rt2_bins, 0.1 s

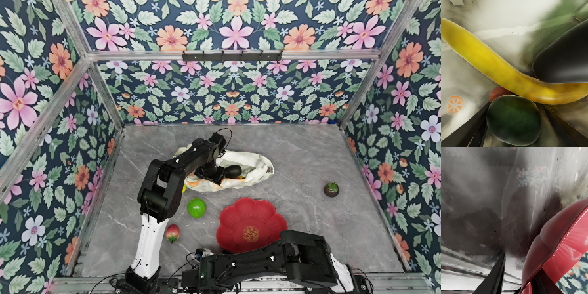R 79 22 22, 45 -28 -85, 78 -34 52, 36. L 402 102 29, 10 -5 -99, -45 -89 0, 73. Camera -115 69 882, 63 -1 -78, -2 -100 0

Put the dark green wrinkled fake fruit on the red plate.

0 128 127 128 127 128 128 158 128 128 128 128 128 128 169
